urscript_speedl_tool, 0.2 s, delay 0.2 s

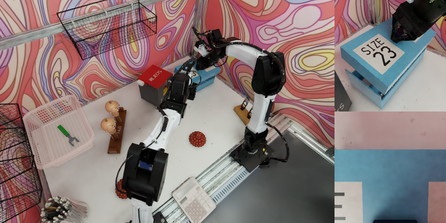R 180 648 776, -36 84 41, 82 7 57, 36. L 83 559 558, 28 35 89, 95 -1 -30, 56. Camera 805, -1 81 58, 100 1 0

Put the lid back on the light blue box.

speedl(in_tool([0.013, -0.019, 0.025, -0.12, -0.04, -0.07]), a=5) # right
rq_move(255) # right
speedl(in_tool([0.000, 0.000, 0.000, 0.00, 0.00, 0.00]), a=5) # left
rq_move(99) # left
